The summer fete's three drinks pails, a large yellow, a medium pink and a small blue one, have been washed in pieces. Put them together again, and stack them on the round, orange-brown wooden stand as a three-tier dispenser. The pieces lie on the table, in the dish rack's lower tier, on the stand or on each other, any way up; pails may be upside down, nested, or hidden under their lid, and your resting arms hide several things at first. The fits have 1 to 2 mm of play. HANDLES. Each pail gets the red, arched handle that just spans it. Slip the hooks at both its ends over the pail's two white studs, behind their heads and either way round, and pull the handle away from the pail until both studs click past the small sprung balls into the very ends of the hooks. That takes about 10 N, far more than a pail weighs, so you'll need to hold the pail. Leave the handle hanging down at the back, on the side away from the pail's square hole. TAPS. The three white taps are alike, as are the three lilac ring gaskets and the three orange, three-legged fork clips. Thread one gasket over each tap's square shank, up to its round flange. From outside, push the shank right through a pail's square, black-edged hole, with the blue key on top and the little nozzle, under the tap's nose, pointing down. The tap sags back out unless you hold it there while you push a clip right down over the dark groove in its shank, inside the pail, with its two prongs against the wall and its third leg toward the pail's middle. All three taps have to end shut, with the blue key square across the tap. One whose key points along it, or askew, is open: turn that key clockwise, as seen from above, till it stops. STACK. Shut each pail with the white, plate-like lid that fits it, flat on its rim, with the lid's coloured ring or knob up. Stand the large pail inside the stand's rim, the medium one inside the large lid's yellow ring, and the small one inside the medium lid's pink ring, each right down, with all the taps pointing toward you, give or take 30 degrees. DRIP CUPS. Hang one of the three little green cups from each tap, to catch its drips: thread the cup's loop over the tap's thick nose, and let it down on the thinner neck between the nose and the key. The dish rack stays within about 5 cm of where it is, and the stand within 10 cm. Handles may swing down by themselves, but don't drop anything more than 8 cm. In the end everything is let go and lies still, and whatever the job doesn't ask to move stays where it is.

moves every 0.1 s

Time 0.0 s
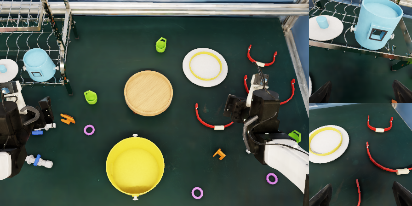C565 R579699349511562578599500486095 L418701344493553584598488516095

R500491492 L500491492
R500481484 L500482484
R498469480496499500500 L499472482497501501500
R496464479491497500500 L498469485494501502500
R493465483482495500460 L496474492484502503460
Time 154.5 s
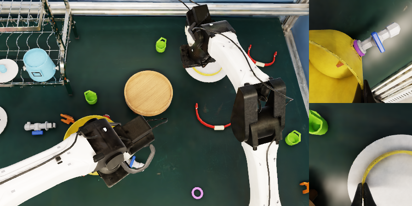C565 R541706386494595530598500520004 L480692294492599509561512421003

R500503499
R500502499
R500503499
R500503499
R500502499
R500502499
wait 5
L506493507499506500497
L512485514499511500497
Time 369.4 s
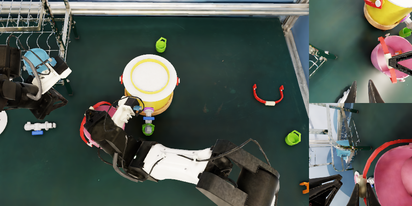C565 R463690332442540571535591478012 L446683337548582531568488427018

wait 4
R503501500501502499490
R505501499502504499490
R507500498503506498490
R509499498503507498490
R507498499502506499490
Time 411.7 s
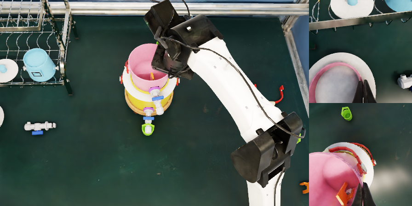C565 R519668356499594535595511471003 L392705332509572569599500487003

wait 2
R500500499
R499499499
R499500499500500500528
R499499499500500500528
R500500499499500500519
R501500497
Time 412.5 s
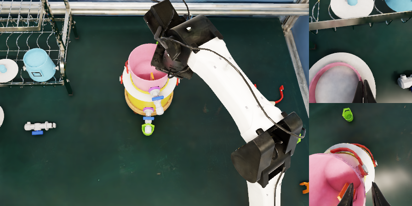C565 R519668357499593536595512471029 L392705332509572569599500487003

R501500497
R501500497
R501491494
R501483491
R500472488
R499468484
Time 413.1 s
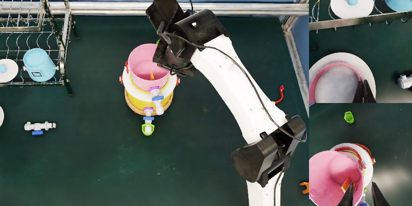C565 R520663356498593537595513471029 L392705332509572569599500487003

R501480486
R500495487496499497500
R501507489495499496500
R499508493496499497500
R498506496
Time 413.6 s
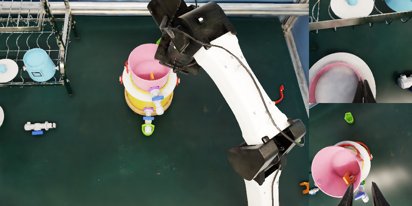C565 R521656353498593536595513470029 L392705332509572569599500487003

R497505497
R497504498
R498502499
hold
R501498501
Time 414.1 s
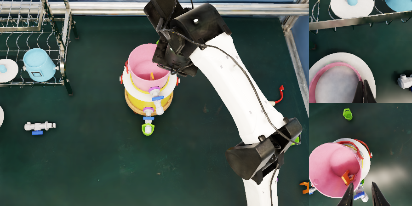C565 R520658352500594534595511471029 L392705332509572569599500487003

R500497501
R500498501
R500498501
hold
hold
R508501511501496501522 L511490498500502500497
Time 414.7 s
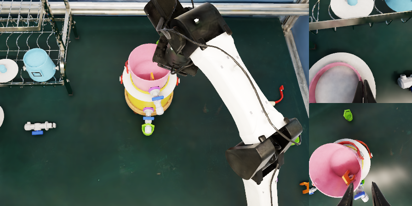C565 R520657352499594534595511471029 L392705332509572569599500487003

R516502522502493501522 L522480496500505500497
R516502524502491501511 L524478496500505500497
R521505530503489502500 L527478494499506500497
R519508533504486502500 L529481490497506499497
R519510537505483502500 L534479488496507499497
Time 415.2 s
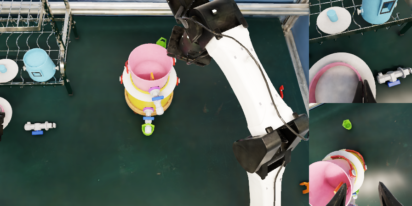C565 R528659362497593537597512479051 L403695331514571569597502478003

R513505530505485503500 L524483492497505499497
R509506532506484503500 L523483490497504499497
R506512533506482502500 L524481488497504499497
R508517538507481502500 L529475485498505500497
R507516531506485501500 L523478490499504500497
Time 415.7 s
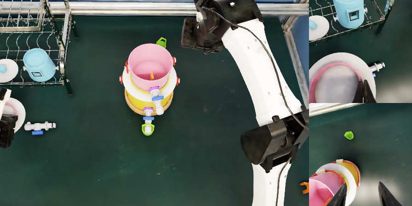C565 R535661373490590542599513495051 L415688325521572566595501468003

R503516532507484501500 L522478491498504500497
R497516532509483501500 L523478491497505500497
R497519536510482502500 L529474489498507500497
R498517529507486502500 L521477492499505500497
R496518531508485502500 L521476496499504500497
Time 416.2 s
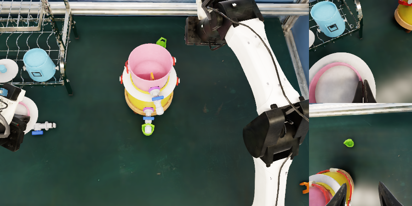C565 R537667382485588546599512509051 L426680322527573563591501459003

R491520531510484501500 L523475499497505500497
R487522533511482501500 L527470502498506500497
R484528532511482501500 L529467507499506500497
R481531533511482502500 L528470511498505500497
R479532531511482502500 L528473514497505501497
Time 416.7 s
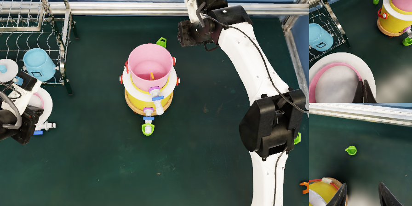C565 R533677391478584549596509527051 L438669323534573559586501449003

R482522525510486502500 L518482512498502501497
R480522522511485502500 L518483514498501501497
R477523521511484502500 L522483517498501501497
R473529523512482502500 L528478524499503500497
R477526519510485502500 L521481520
